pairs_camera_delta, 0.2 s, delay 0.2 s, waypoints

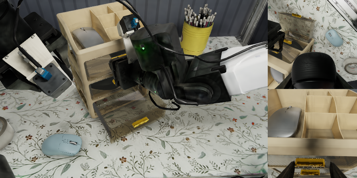R -27 -72 489, -48 -34 81, 86 -36 36, 58. L -152 -28 343, 20 48 85, -70 68 -22, 60. Camera 497, 1 -71 -70

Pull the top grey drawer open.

R: position x=-2 y=-4 z=-2 rotation rx=+0.5 ry=+0.1 rz=+0.0 grip=-1 | L: position x=+4 y=-8 z=+3 rotation rx=+1.7 ry=+0.1 rz=-0.9 grip=-10
